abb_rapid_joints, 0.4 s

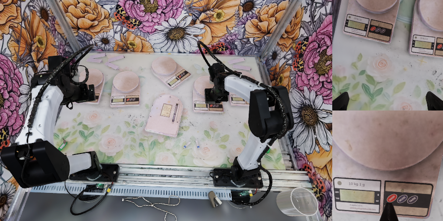R joints 14 103 68 -42 3 11, 359 -218 60, 24 1 -97, 6 -100 0, 0. L joints 12 69 64 -60 0 1, 266 362 194, 40 8 -91, 21 -98 0, 93. Camera -167 -12 842, 51 2 -86, 4 -100 0
T_ROB_R: MoveAbsJ [14.5,103.3,67.7,-41.7,2.5,11.1], vmax, fine, tool0;
T_ROB_R: g_MoveTo 0.0;
T_ROB_L: MoveAbsJ [12.3,69.3,63.9,-60.3,0.4,0.6], vmax, fine, tool0;
T_ROB_L: g_MoveTo 92.9;

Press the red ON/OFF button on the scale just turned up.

T_ROB_R: MoveAbsJ [13.8,104.1,66.0,-39.2,2.3,10.6], vmax, fine, tool0;
T_ROB_R: g_MoveTo 0.5;
T_ROB_L: g_MoveTo 93.0;
